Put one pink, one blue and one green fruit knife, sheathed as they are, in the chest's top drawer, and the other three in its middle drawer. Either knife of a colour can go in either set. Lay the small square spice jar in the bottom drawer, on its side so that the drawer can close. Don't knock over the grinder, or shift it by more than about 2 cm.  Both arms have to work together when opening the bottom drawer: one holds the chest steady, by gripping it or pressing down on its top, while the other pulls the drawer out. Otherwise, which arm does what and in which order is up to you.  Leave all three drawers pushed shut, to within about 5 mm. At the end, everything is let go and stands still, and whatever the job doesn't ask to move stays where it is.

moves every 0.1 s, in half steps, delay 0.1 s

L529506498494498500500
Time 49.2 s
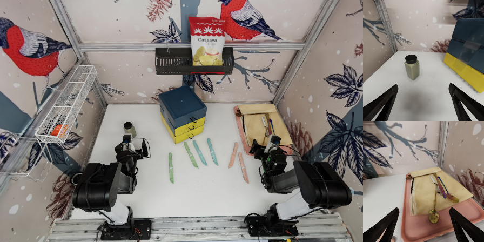C551 R607697378519522596598508479096 L441694378493519598600499507095

L558514497487494498500
L561512496487494498500
L558510499486488496492
L552512499486482494492
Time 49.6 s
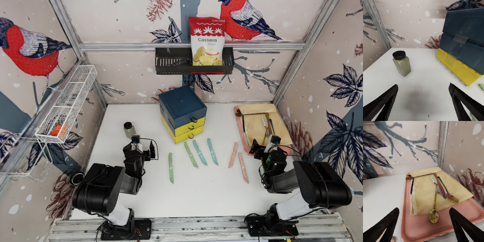C551 R607697378519522596598508479096 L452697377495526597600500505092

L562516498482480495495
L545512497486482496500
L539514497484478496487
L544518495482478497487
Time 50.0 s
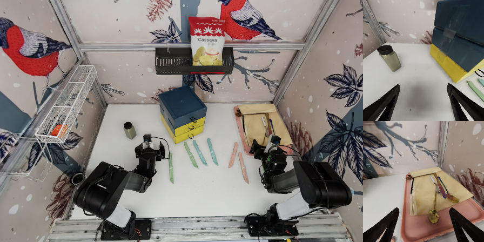C551 R607697378519522596598508479096 L464699377492533594600499509081

L561522496480480496493
L546522494482482497500
L541530490480480497487
L545534489479480500487
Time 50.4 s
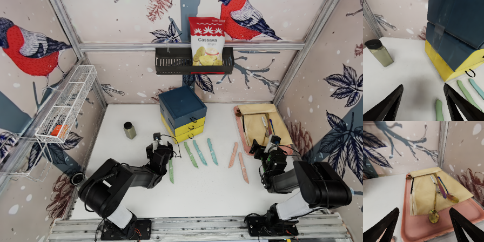C551 R607697378519522596598508479096 L475700377489540591599497514069

L564532491477482499493
L548526492481484499500
L542526487481482499486
L545532484480482502486
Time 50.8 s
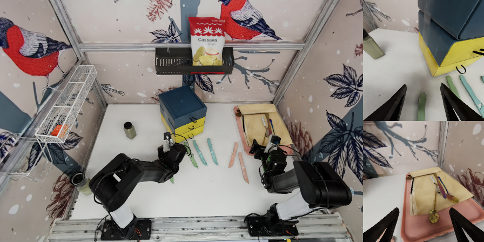C551 R607697378519522596598508479096 L486703377486548587598496518056

L564534485478482502493
L548526486482486501500
L541526484480484504489
L540528482478482504489
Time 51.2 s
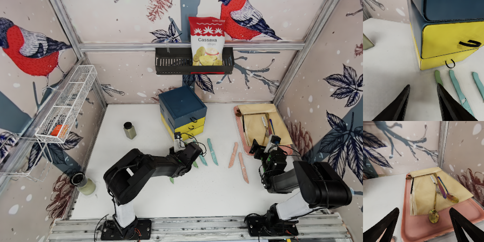C551 R607697378519522596598508479096 L498706376485556582597495522044

L559530487478482504494
L545526482483486505500
L538528480481486506500
L537530478479484506500
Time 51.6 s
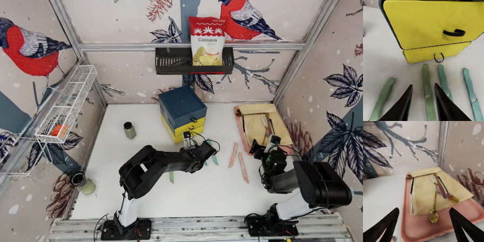C551 R607697378519522596598508479096 L510709376482562576596495527039

L549528483479486506500
L546526478479488506500
L530526476479490506500
L518524478481490508500
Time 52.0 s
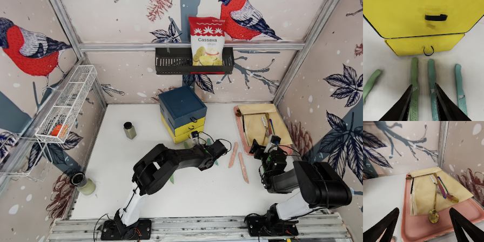C551 R607697378519522596598508479096 L521711376479568571595496532039

L513524480484492509500
L509522481486494508500
L507518481488496508500
L506516484488496508500
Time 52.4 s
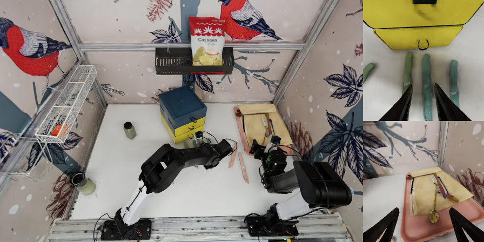C551 R607697378519522596598508479096 L525713376478571567594496534039

L506514486490496507500
L508516485490496507500
L506516484490496507500
L500516485492498509500
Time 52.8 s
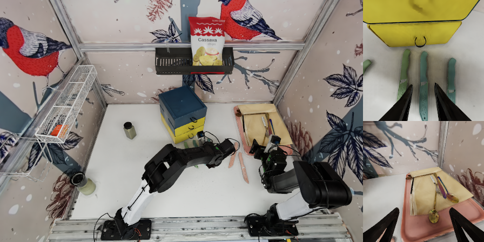C551 R607697378519522596598508479096 L527713375478573565593497536039

L496512487494498508500
L492510488494498508500
L492510488494498508500
L493510490496500507500
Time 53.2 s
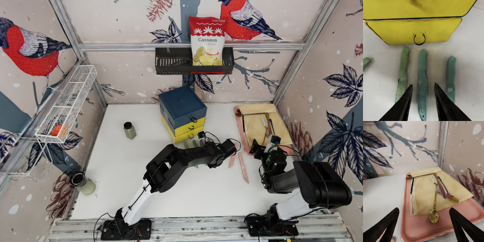C551 R607697378519522596598508479096 L528713375477574564593497536039

L493510490496500507500
L493510492496500507500
L494506493497500505500
L497502497
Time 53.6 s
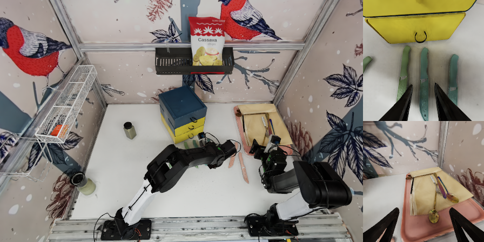C551 R607697378519522596598508479096 L527715374475574562593501536039

hold
hold
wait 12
R487490506491490498500 L497504511
R474482512484480496500 L496510520
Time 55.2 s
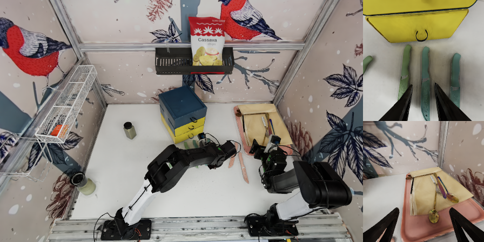C551 R607698378518524595598508480096 L527715373475574562593501536039

R460466520477470494483 L491522534
R451464525472464492483 L488534543499500502500
R446482520460460491474 L481548541
R443498513453458491483 L483554532
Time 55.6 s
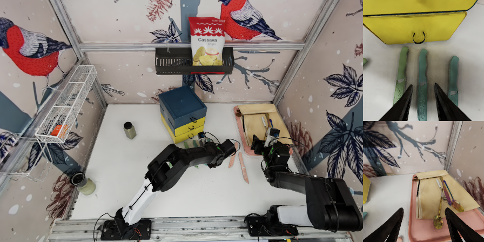C551 R602688383505529596600503493071 L526718378475574563593500537039

R442502509451456490474 L487548519
R441498505453454491482 L491546511
R439492504455454490484 L489540505
R436488502455454490493 L486536502495500506500
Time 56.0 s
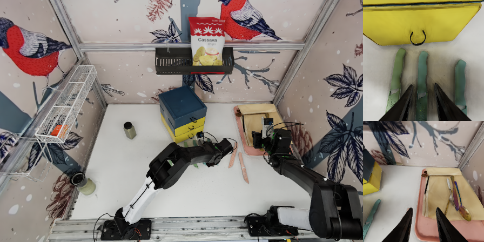C551 R595684387489547588599499513042 L526721380476573564593499537039

R440492501458456492500 L485530500495500506500
R444496496458458492500 L484526501495500506500
R461506489469470495500 L484526501495500506500
R474510483479480498500 L483526499495500506500
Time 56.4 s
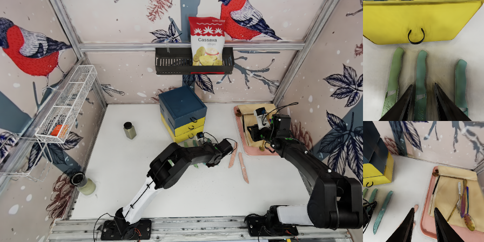C551 R588680390476561576595498531039 L527722380476573564593498537039

R484512482487488500500 L482526497493500506461
R489504491492492500500 L484524496493500504461
R491496498498494501500 L490524495492500502482
R492492502 L493524492492502502482
